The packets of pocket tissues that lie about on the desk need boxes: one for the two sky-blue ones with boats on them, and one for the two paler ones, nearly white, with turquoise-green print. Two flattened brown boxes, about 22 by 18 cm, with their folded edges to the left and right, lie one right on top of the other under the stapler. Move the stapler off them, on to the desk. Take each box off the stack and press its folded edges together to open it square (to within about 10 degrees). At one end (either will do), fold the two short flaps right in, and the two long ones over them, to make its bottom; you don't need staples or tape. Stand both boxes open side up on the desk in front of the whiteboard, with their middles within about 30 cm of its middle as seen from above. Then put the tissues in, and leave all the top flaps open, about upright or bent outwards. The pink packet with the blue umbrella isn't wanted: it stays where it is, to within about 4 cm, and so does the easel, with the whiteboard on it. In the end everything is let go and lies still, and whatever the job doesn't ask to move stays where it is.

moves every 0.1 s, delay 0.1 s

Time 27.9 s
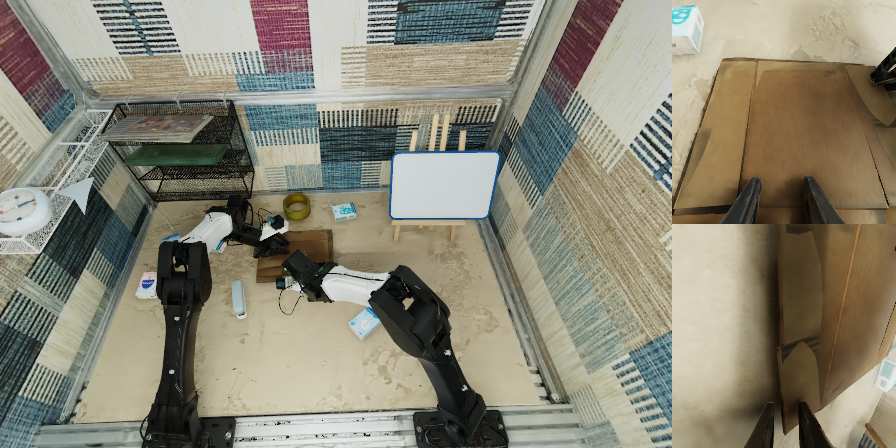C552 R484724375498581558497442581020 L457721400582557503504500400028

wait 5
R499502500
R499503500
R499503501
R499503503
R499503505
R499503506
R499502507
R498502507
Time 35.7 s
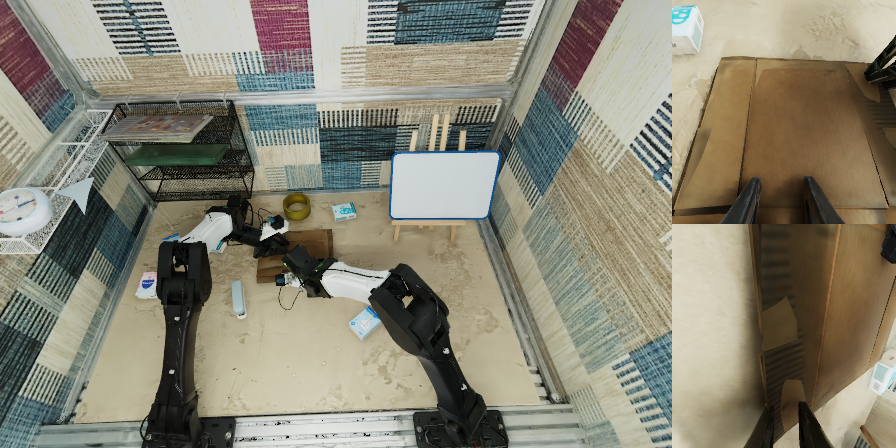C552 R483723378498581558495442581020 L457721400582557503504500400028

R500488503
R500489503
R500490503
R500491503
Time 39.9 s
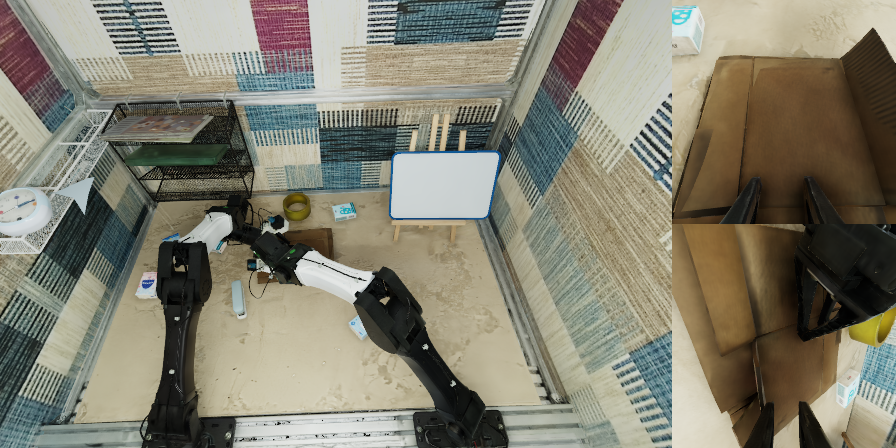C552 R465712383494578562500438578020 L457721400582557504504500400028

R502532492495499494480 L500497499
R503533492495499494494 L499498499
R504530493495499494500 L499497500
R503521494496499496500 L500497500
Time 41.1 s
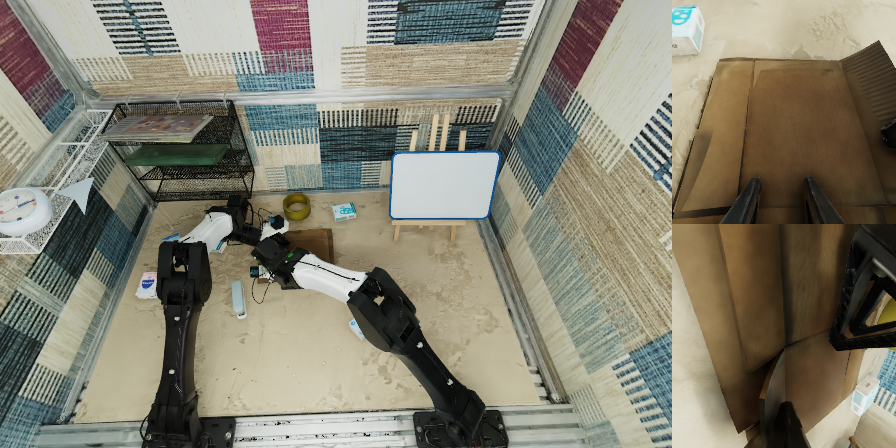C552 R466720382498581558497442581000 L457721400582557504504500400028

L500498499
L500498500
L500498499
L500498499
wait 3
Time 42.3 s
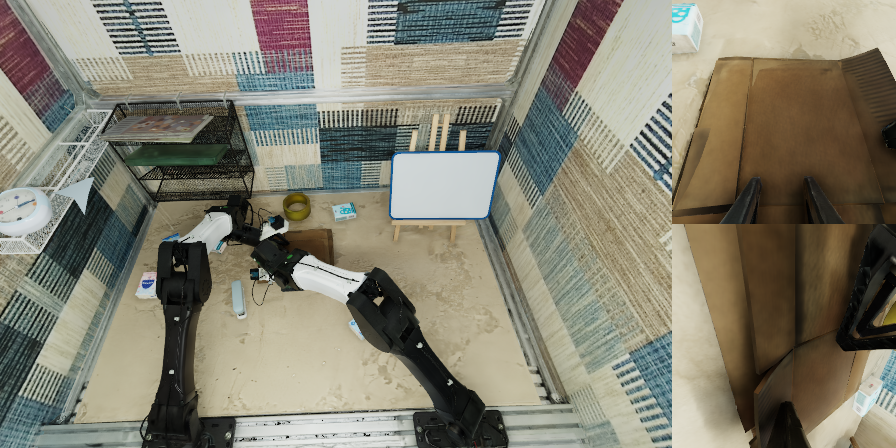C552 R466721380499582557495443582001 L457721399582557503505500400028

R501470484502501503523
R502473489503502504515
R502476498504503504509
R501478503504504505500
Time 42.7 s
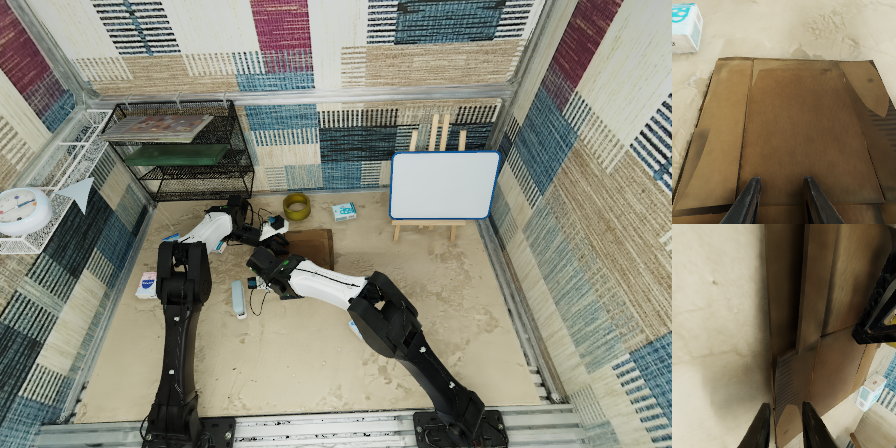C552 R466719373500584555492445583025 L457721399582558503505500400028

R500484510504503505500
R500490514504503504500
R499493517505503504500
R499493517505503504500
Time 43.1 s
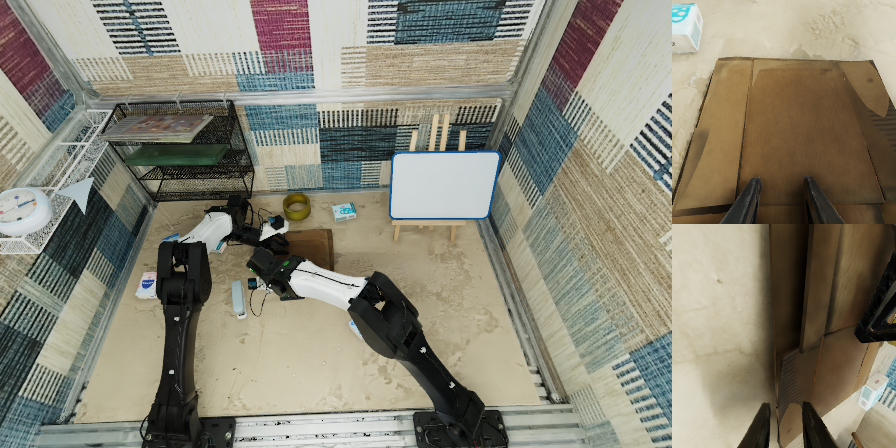C552 R466719373500584555493445583025 L457721399582558503505500400028

R498495518504502504500
R499498518504502503500
R500499518503502503500
R499500519503502503487
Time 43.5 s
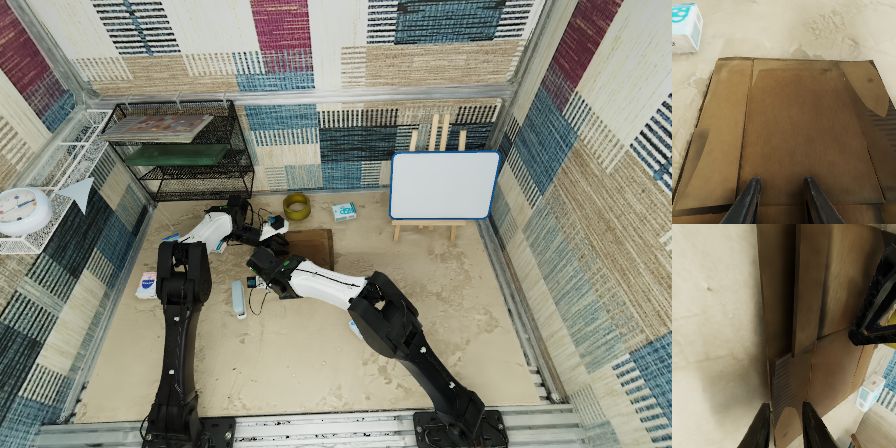C552 R465719374499583556493444583025 L457721399582558503505500400028

R499499520503502503487
R497497521503502503493
R496495522503502504500
R496492520504502504500
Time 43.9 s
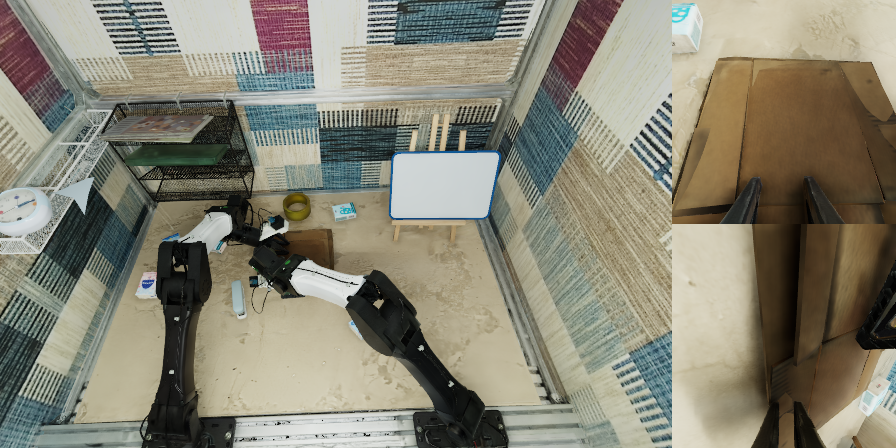C552 R466722376500583556493444583013 L457721399582558503505500400028

R498492517503502504500
R497492514503502503500
R496492513503501504500
R496492513503501503500
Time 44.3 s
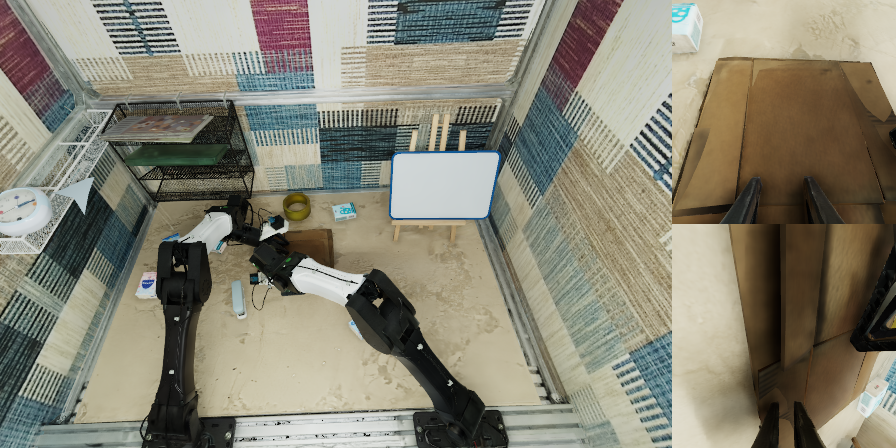C552 R466722378499583556494444583013 L457721399582558503505500400028

R498493512503502503500
R498493511503502503500
R499495508502501502500
R499498504
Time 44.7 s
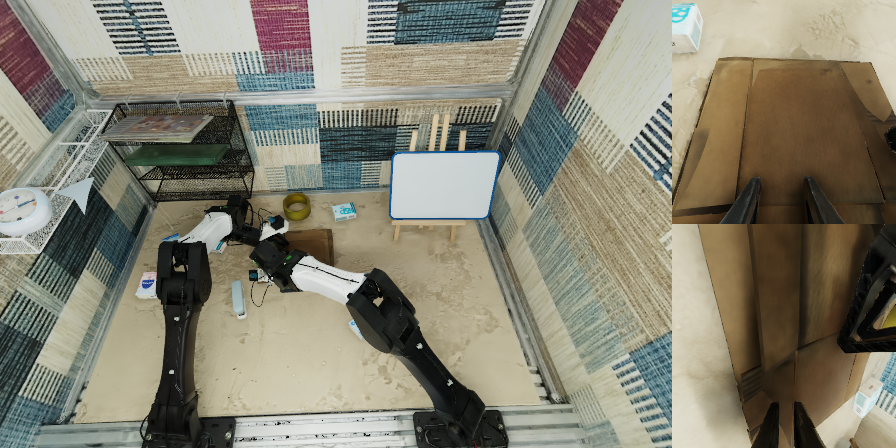C552 R465720380498582557495443582013 L457721399582558503505500400028

R499499502
hold
hold
hold
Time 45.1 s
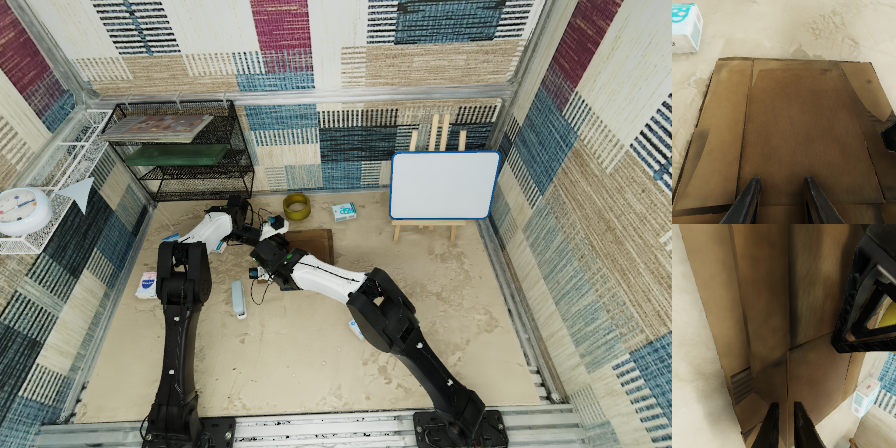C552 R465720381498581558496442581013 L457721399582558503505500400028

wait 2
R510497495500499500507 L500500501
R521495490500497500507 L501501501500498500500
R532496483
R539492480
R539496483 L500501502
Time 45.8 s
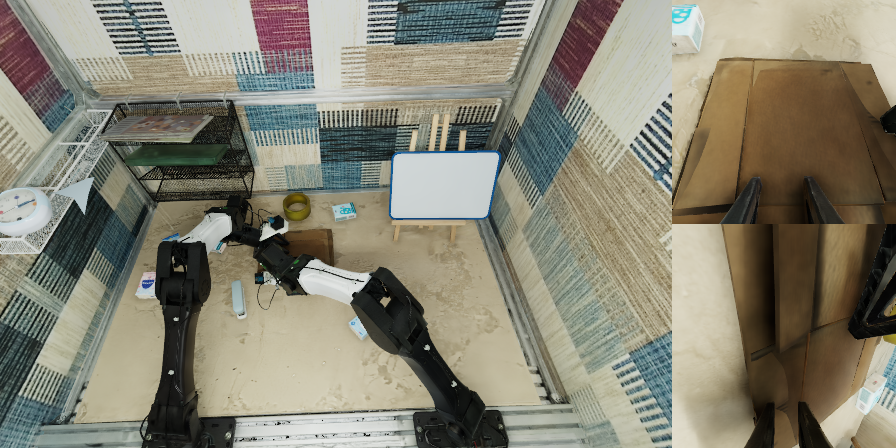C552 R471722378498581558494442581019 L457721399582557504505500400028

R536499486
R523499493501499503500
R510495499502499505500
R503494502502499504500
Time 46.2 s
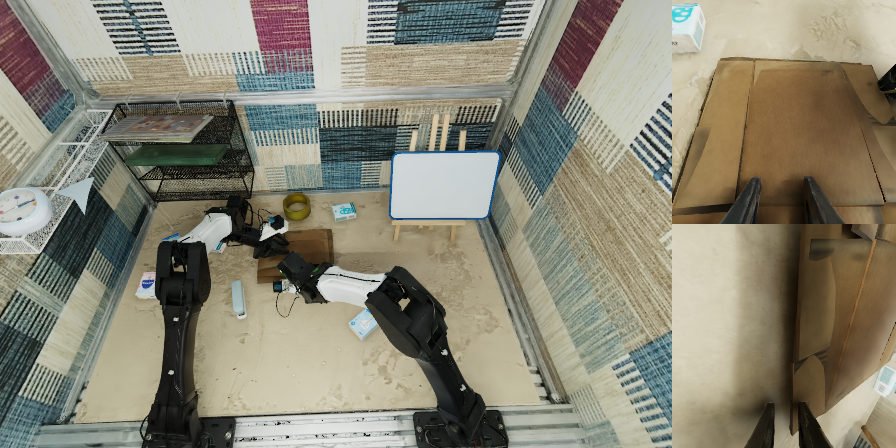C552 R482725374499582557493443582019 L457721399582557504506499400028

R502494502501499503500
R502494503
R502495505
R501495506
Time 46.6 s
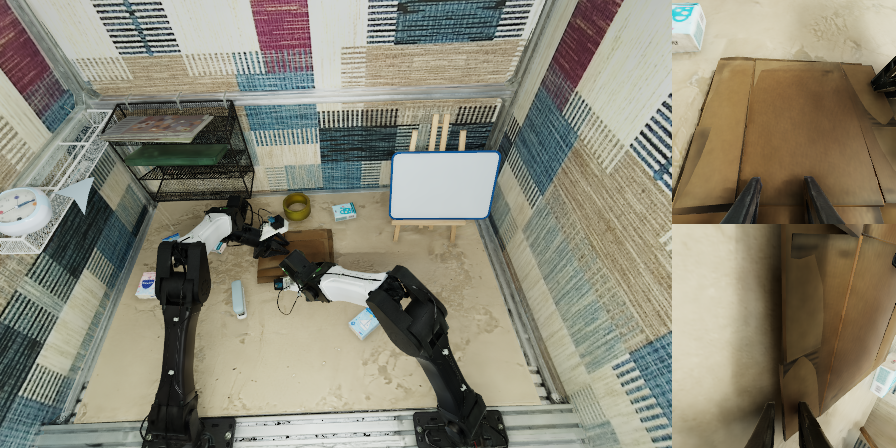C552 R482725376498581559494441581019 L457721399582557504506499400028

R499494508
R497494507
R498497504
hold
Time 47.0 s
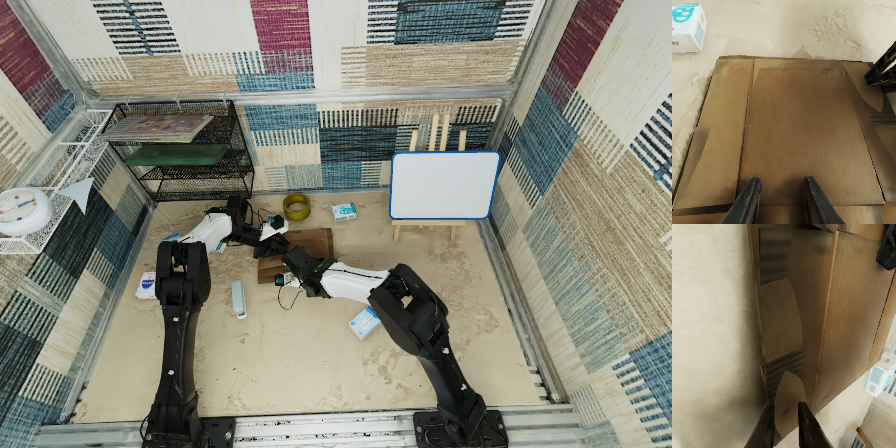C552 R482723378497581559494441580019 L457721400582557505506499400028

hold
R500497501
R499495502
R499493502
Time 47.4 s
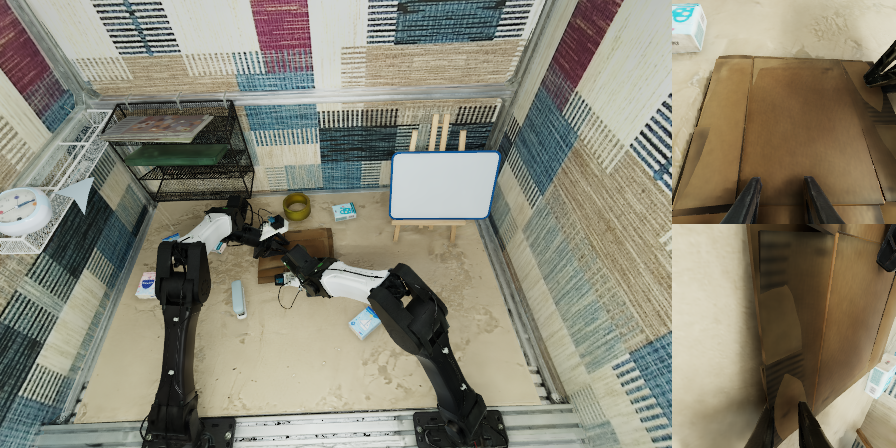C552 R482723379497581559494441581019 L457721400582557505506499400028

R500492502
R499491503502500501500
R499490503504500501500
R496490503508500502500
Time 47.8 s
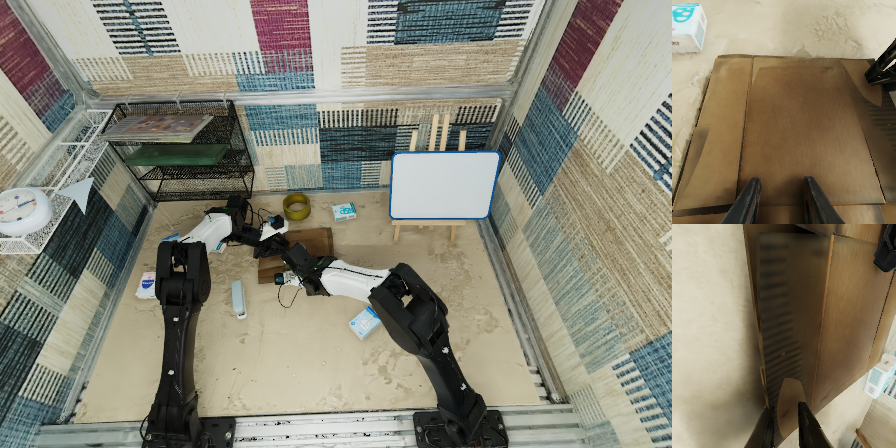C552 R482723379497581558493442581019 L457721400582557505506500400028

R493489503512500502500
R489489504515501503500
R484488503517501503500
R476486501517501504500
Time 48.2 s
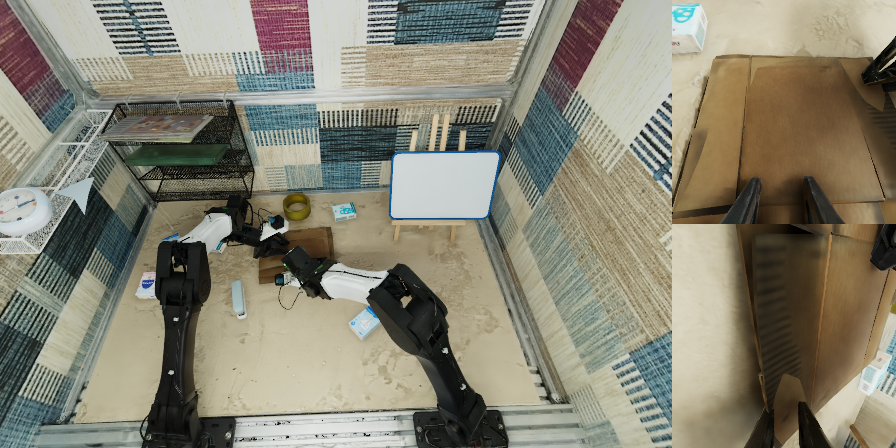C552 R482723380498577563493437577019 L457721400582557505506500400028

R473488501517501504500
R480492502513501503500
R482493502511501503500
R485493502509501502500
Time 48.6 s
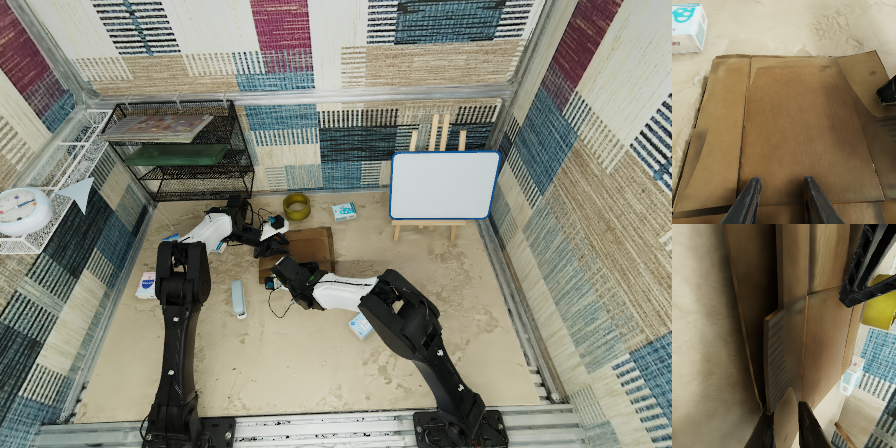C552 R475721380496569572493428569020 L457721400582557505506500400028

R484493502509501502500
R484492501508501502500
R484491500506501503500
R482491500504500504500
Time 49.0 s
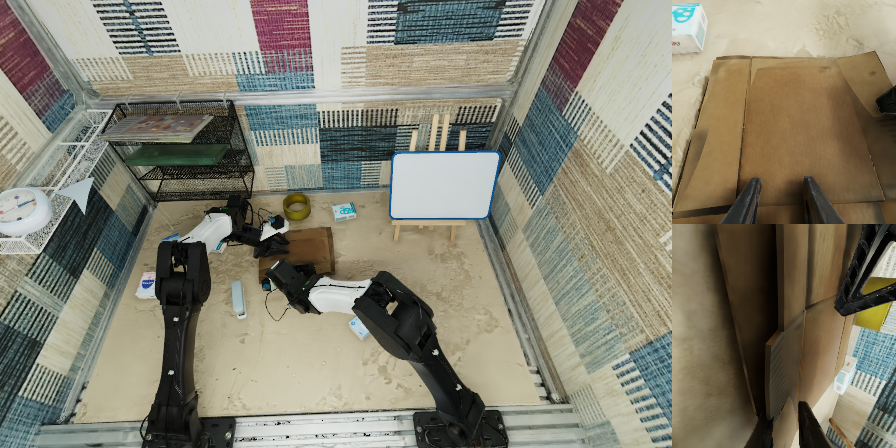C552 R473722380498565576493424565020 L457721400582557505506500400028

R481492500503500504500
R483492499503500504500
R487495498502500502500
R492497496
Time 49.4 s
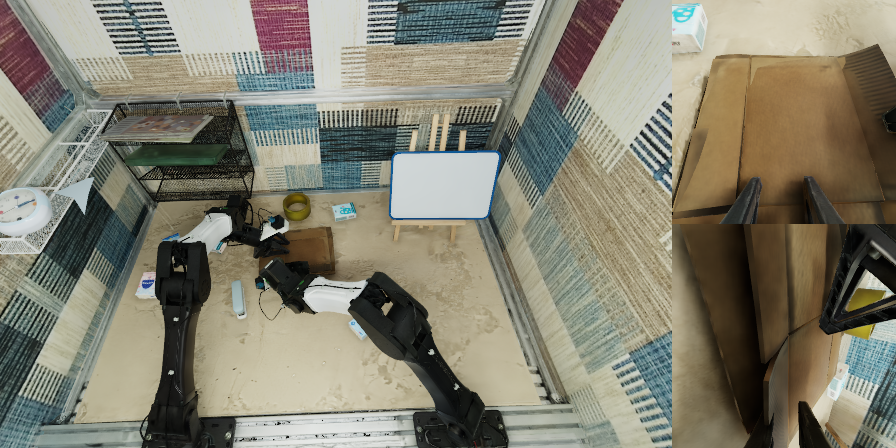C552 R468720381495563577494422563020 L457721400582557505506500400028

R495498496
R497499496
R498499496
R498498496
R498499496
R498499496
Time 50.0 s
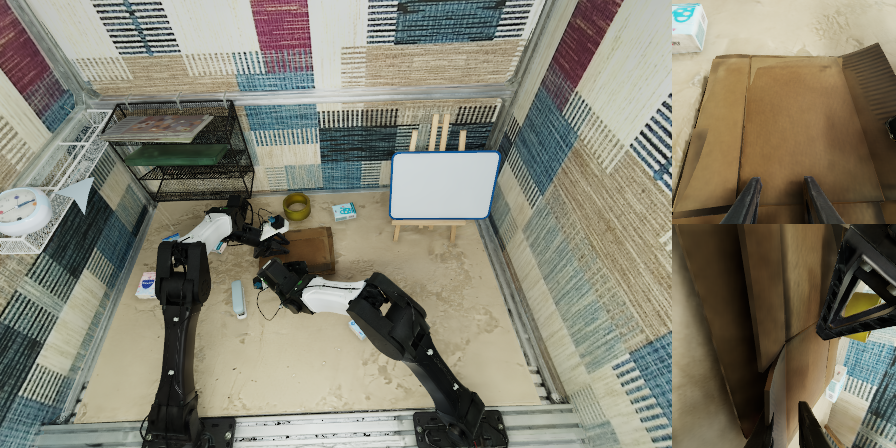C552 R467720381495562578494422562020 L457721400582557505506500400028

R499499497
hold
hold
hold
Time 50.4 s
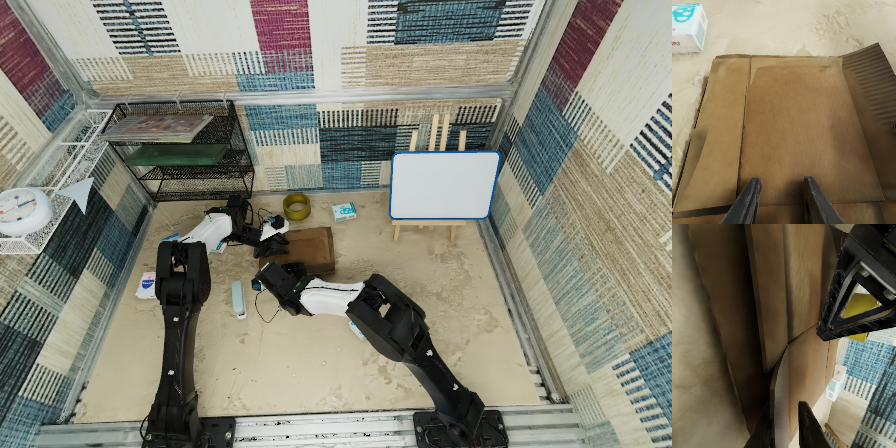C552 R466720380495562578495422562020 L457721400582557505506500400028

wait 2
R500501503500500501495 L500499500
R500502506500500501495
R500502506500500501494
R500502505500500501495
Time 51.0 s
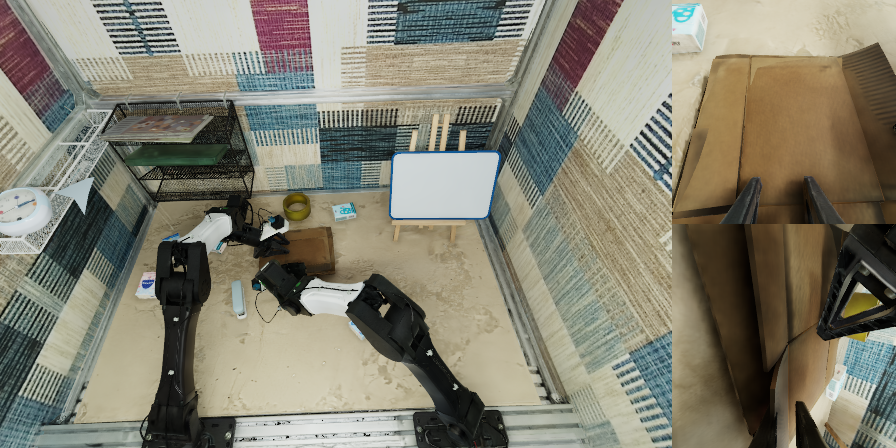C552 R466720380495562578495422562015 L457721400582557505506500400028

R500502504500500500495
R500502504500500500495
R501501505500500501495
R502502504500500500495
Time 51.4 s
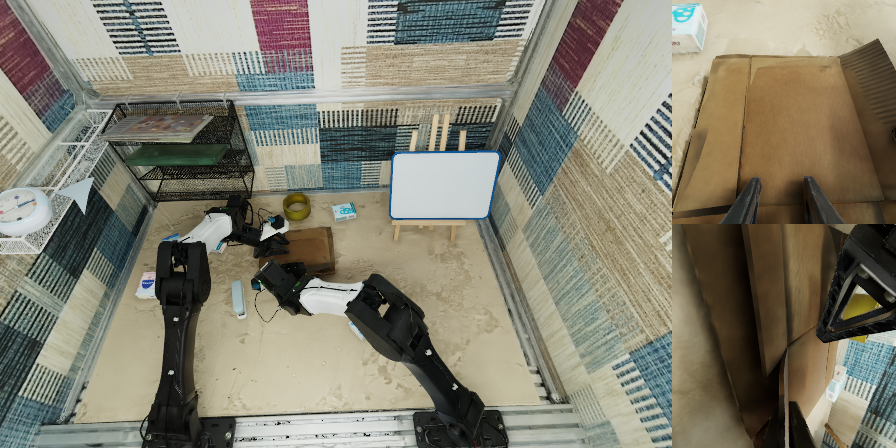C552 R466720380495562578495422562004 L457721400582557505506500400028

R501501503
hold
hold
hold
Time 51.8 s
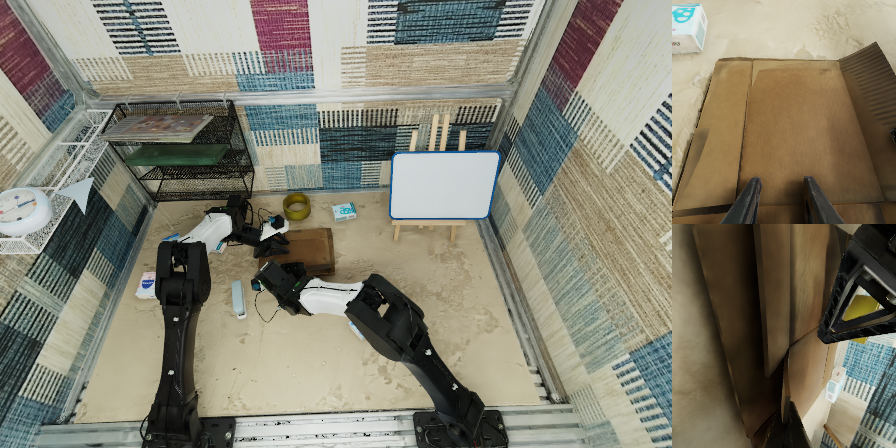C552 R466720380495562578494422562002 L457721400582557505506500400028

R499501501500500501507
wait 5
R499501501500500501504 L497490498499499499494
L494481496498499499494
L486482493499498499488
L479483491501498499490
L471485491503498498490
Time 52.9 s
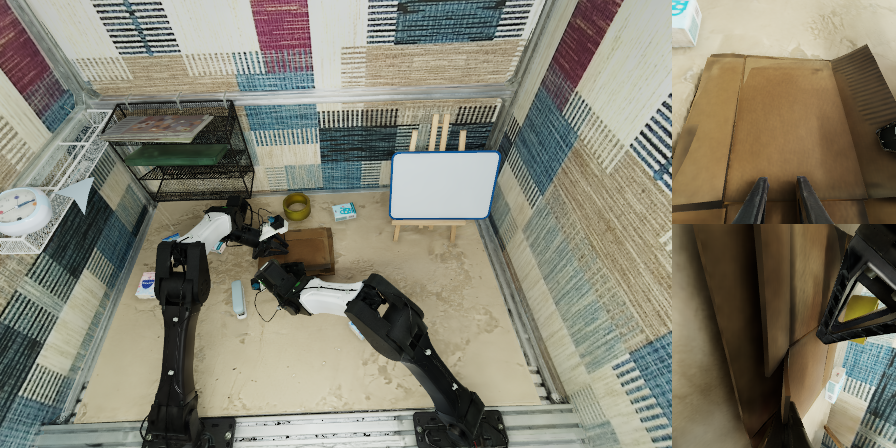C552 R465720381494562579495421561002 L456721398581559503507495400016

R501501498 L468486492505498498494
R501501498 L469486495507499498494
R501501498 L472486497510500498495
R501501497 L481490489511501498500
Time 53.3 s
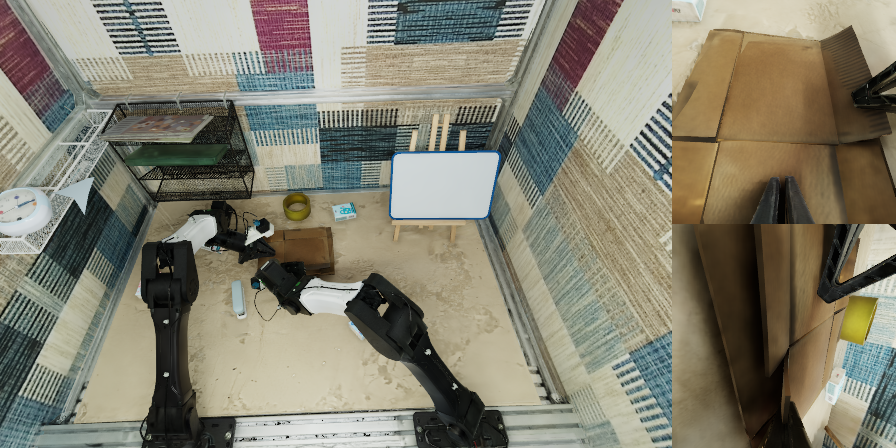C552 R465720381494561579496421561002 L445721394580559505511494401002

R501501498 L490494480511501498500
R503502497 L497499481508502498500
R504503496498501498500 L499504489506502498500
R504494496498501497500 L499503499505501498500
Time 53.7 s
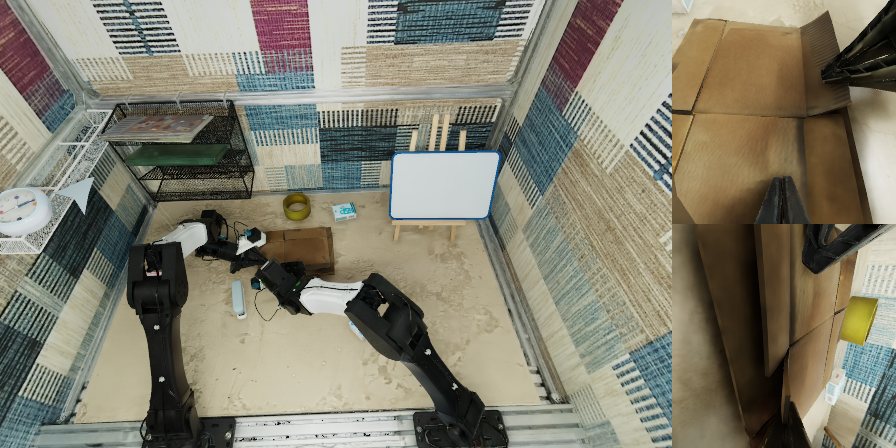C552 R465720381494562579495421561002 L441721387581559506511496401000

R505486496498501497500 L499502500504501498500
R503476498501502499500 L498500500504500499500
R500465501504502501500 L498499501504500500500
R497457502509503503500 L498497502504500500500
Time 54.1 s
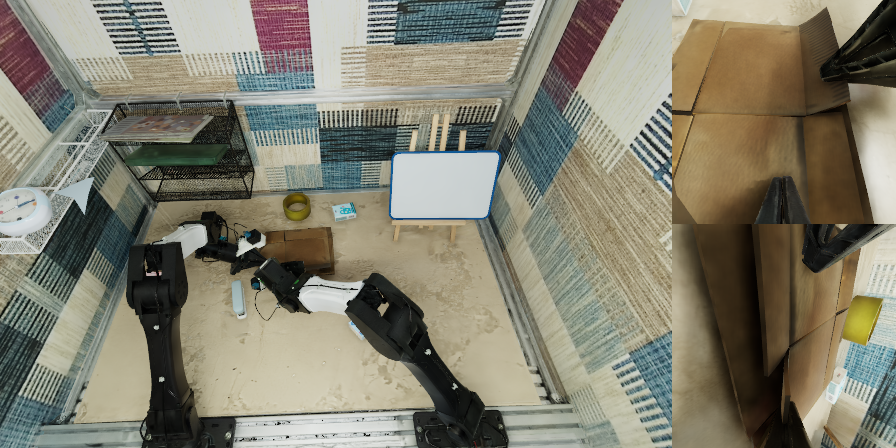C552 R466720381495564577493423563002 L442722387582557506510497401000

R495450504514503505500 L497496502504500500500
R491444504518504506500 L496495502504500500500
R488439504520504507500 L496493502504500500500
R484437503522503508500 L496492502503500500500
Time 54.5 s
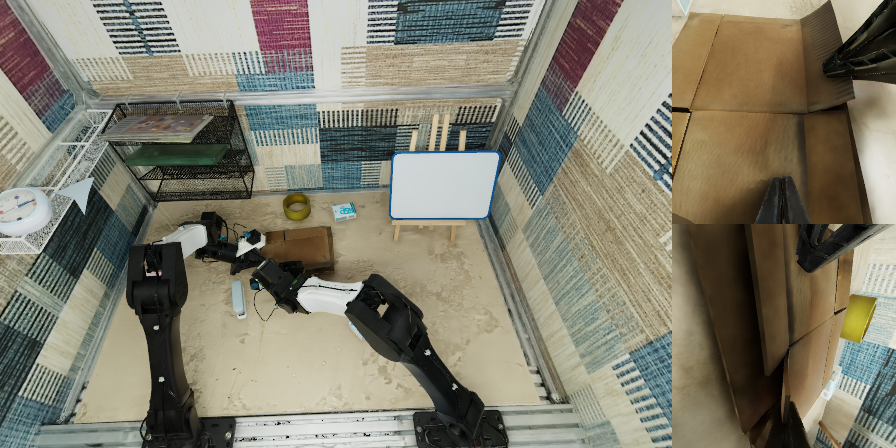C552 R465718381497561579491421561002 L442722387582557507510497401000

R481436503523503510500 L495492502503500500500
R477438503523502511500 L495491501503500500500
R474440502523502512500 L495491501503501500500
R472446501522501513500 L494492500503501500500
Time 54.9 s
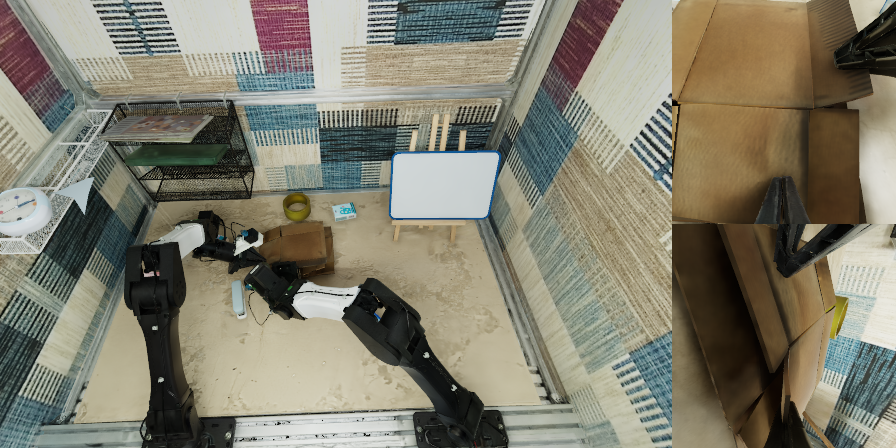C552 R462712380499551586490415551002 L440720387582557508511497401000

R471452500522501513500 L493493500
R471460500520501512500 L493495500503501500500
R473467500519502511500 L494496500503501500500
R475474500517502509500 L495496500503501500500
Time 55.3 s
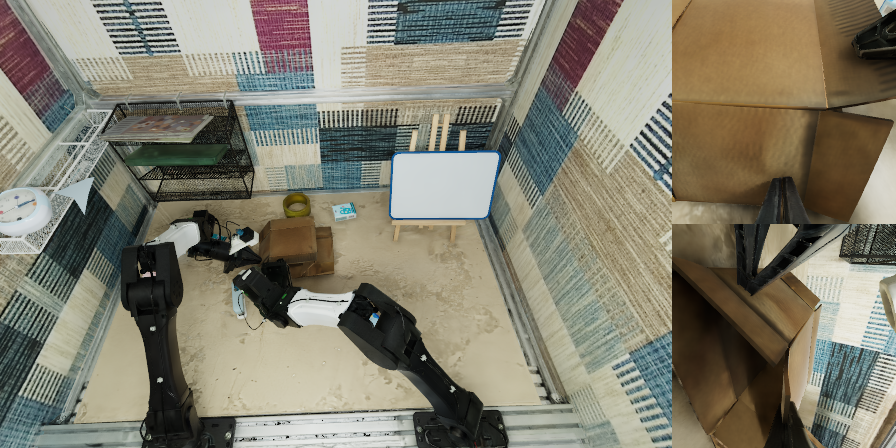C552 R456706380496538592494408538002 L437719387581557508512497401000

R476477499515501509500 L496496500503501500500
R480479499511500508500 L498496500503502499500
R482481498509499507500 L500496500502502499500
R483484498508498506500 L501496500502502499500
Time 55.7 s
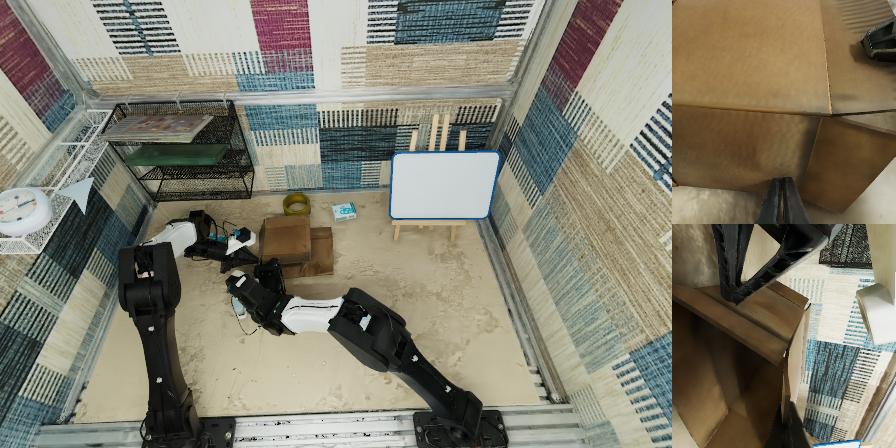C552 R452705380498529596495404529002 L435719387581558509512498401000

R483486497508498506500 L501497500502502498500
R484489496506498505500 L502497499502501498500
R484492496505498504500 L502497500502501497500
R485494495504497503500 L502498500502501497500
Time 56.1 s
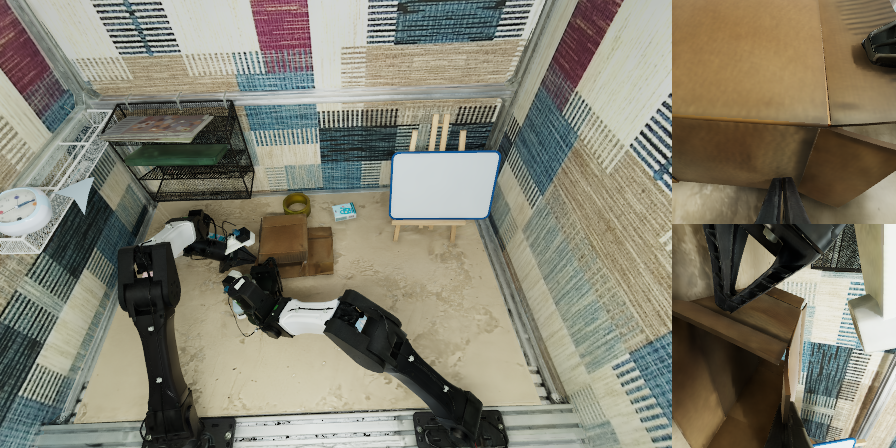C552 R450704380497524597496403524002 L434719387580559509512499401000

R487494495503497503500 L503498500502501497500
R489494495502497503500 L504497500502501497500
R490494495502497503500 L504497500502501497500
R490494496502497503500 L504498500502501497500
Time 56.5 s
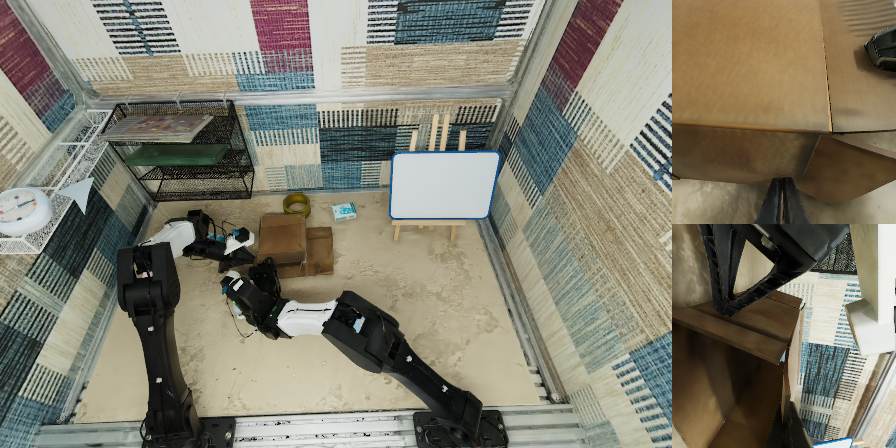C552 R449704380498523597496403522002 L434719387580559509512499401000

R490494496502497503500 L504497500502501497500
R490494495501497503500 L504498500501501497500
R491494496501497503500 L504498500501501497500
R491495496501498503500 L504498500501501497500
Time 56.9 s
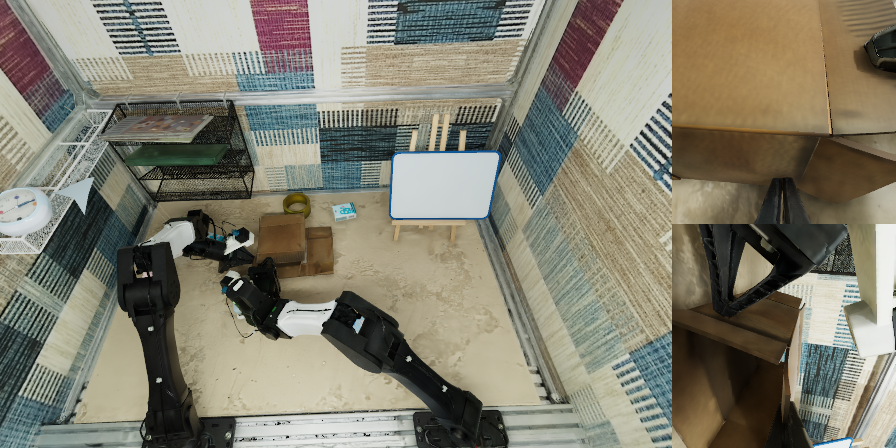C552 R448704380497522598496403522002 L434719387580559509511500401000

R492495496501498503500 L504498500501501497500
R493496496501498503500 L504498500
R496497497 L503499500
R499498498 L502500500
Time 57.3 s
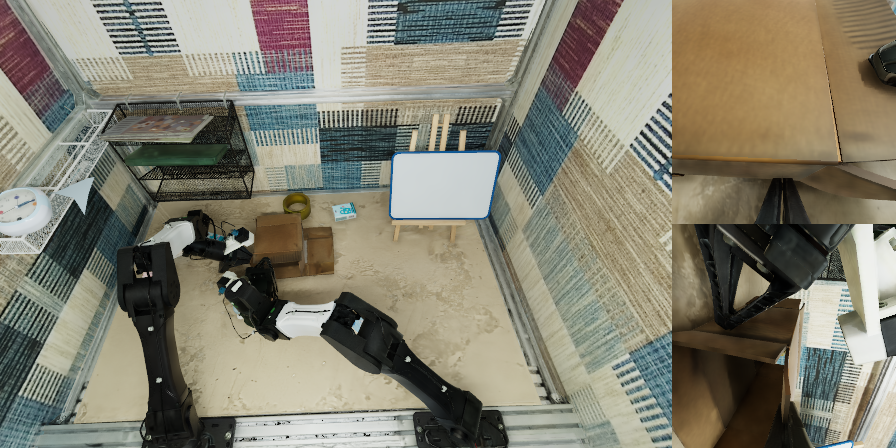C552 R446703379494521598498402521002 L434718387581558509511500401000

R503500500
R504500501
R504500501
R504500501
R504500501
R504500501
R503500501
R503500501
R503500501
R502500501
R502500501499500499490 L488499507
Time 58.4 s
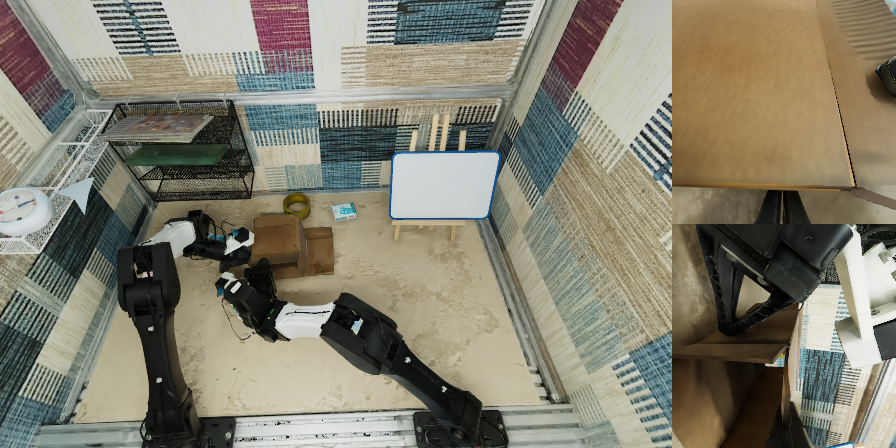C552 R445702379493521598498402521002 L435718387582557509510500401000

R502500501 L476496513
R502501501 L471493518
L470489517
R502500501500500499535 L472488512
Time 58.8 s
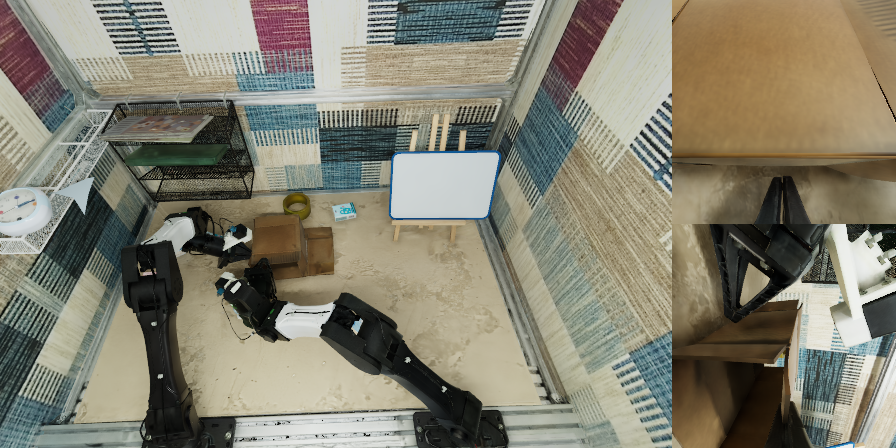C552 R445703379493521598499402521002 L431718392582557508509502400000

R502500500500500499535 L476488510497499501500
R502500501500500499522 L483492504496499501500
R502499501 L488494498496499501500
R501500515 L491496494496499501500
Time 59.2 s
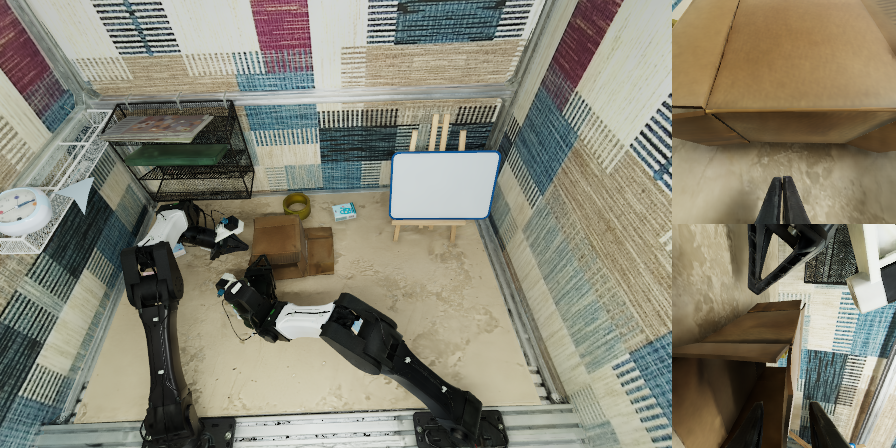C552 R445703379493521597498402521035 L426716397582556509509503400000

R500501527 L492496496497499501500
R498501525 L491497498
R498505530500501499495 L491497499
R497514526499500497495 L491497500
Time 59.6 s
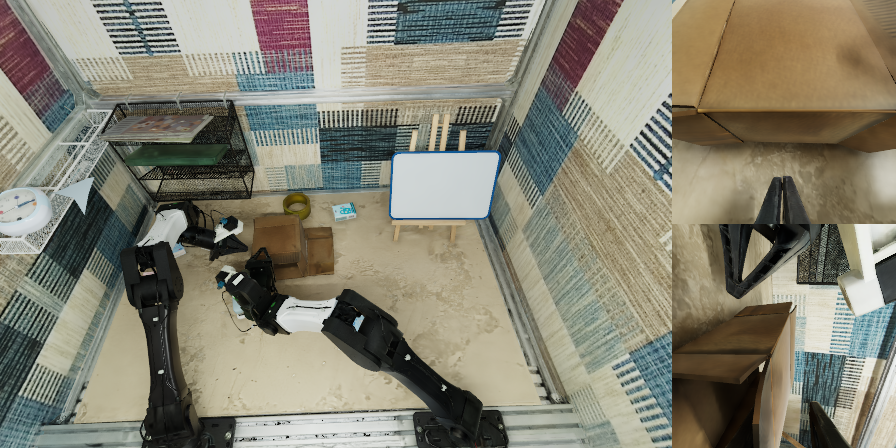C552 R445700384493520598501402520035 L426716395582556508509501400000

R495519523499500496500 L494499499
R496520519499499496500 L497501499
R497517512499499496500 L499502499
R498513507499499496500 L500502499
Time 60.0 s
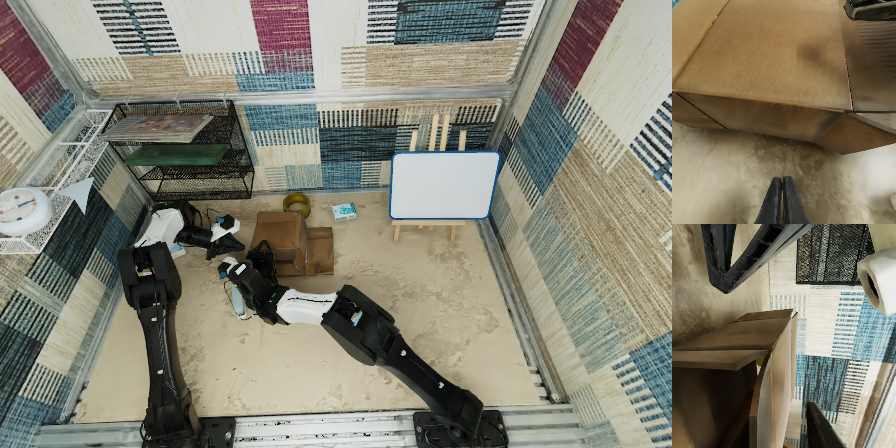C552 R445702390493521598500402521031 L424715395582556509510500401000

R498508507499500497469 L500502500
R497505508500500498469
R497503509500500498489
R498502510
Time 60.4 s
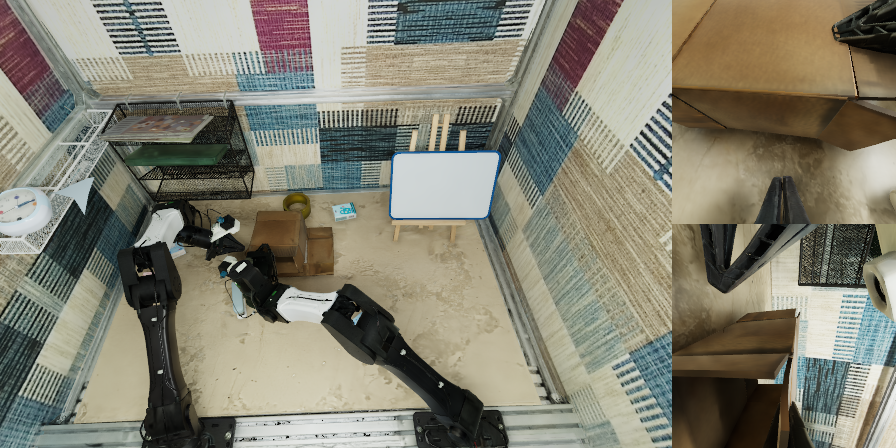C552 R444702391492521597499402521003 L424715395582557508510500401000

R499503509
R498502507
R498502505
R498500504
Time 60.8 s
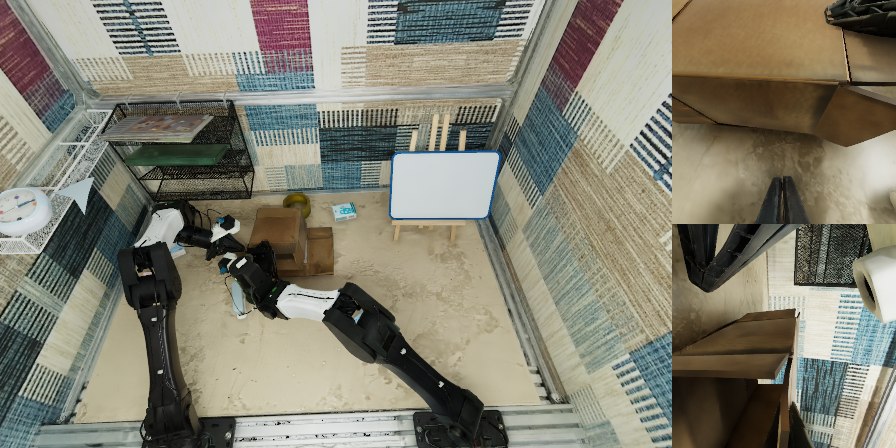C552 R445700393493521597499402521003 L424715395582557508510500401000

R498501504
R498500504
R498499504
R498499504
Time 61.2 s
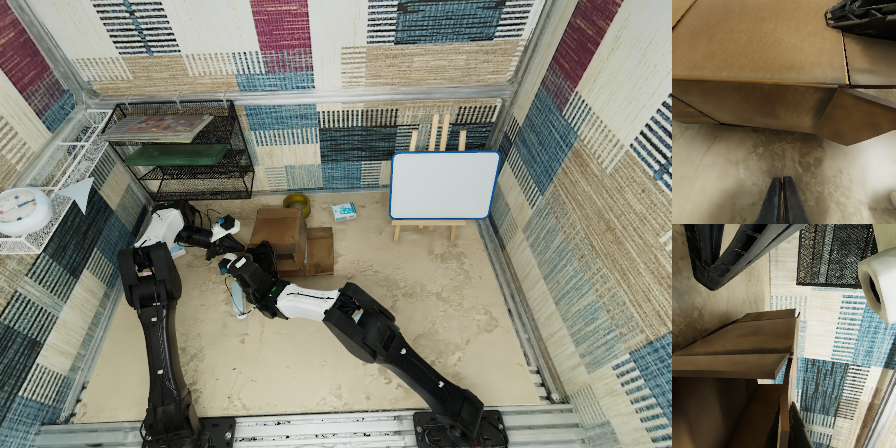C552 R445701393493522597498403522003 L424715395582557508510500401000

R497499504
R497499504
R498500503
R500505502
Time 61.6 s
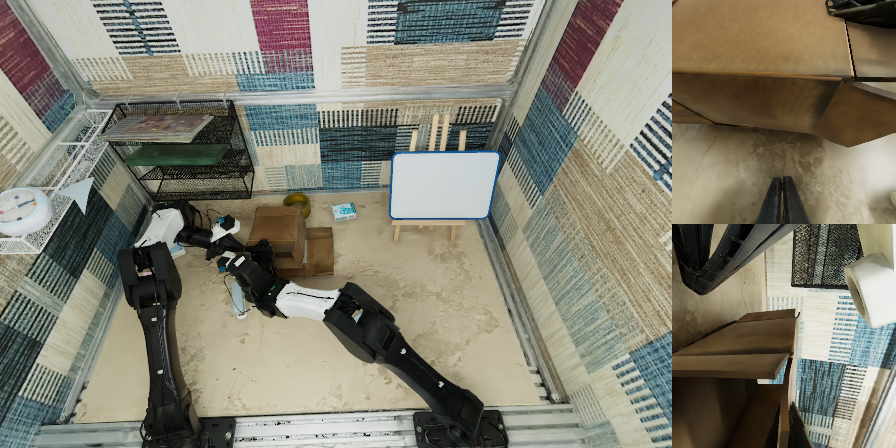C552 R444699393492521597499402521003 L424715395582557508510500401000

R501508501
R501507501
R501502501
R501497501
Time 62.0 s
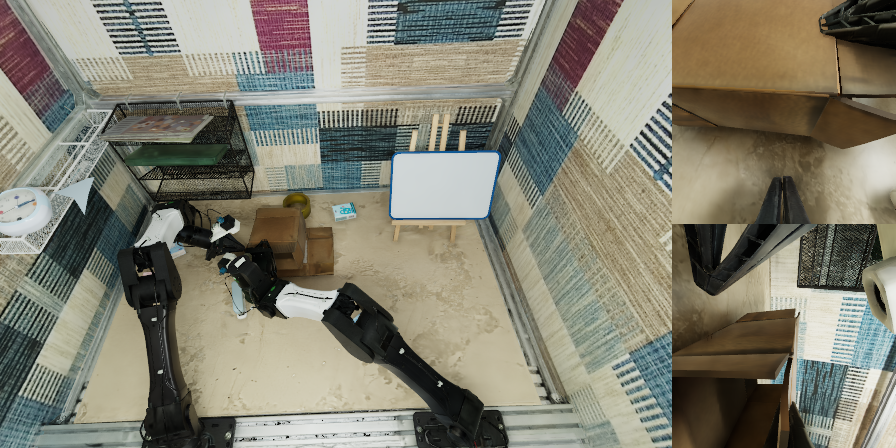C552 R444701393493522597496402522003 L424715395582557508510500401000

R500495501
R500495500
R501498496503499502498
R502501491505497502498
R503505487507496501498
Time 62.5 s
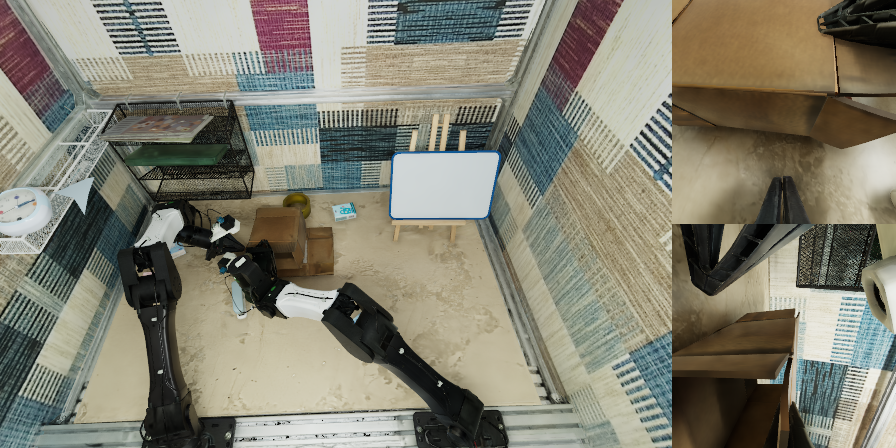C552 R444701394492521598497402521003 L424715395582557508510500401000

R504505485508495501498
R503499485508494502498
R502500483508493501498
R500498485505494500532
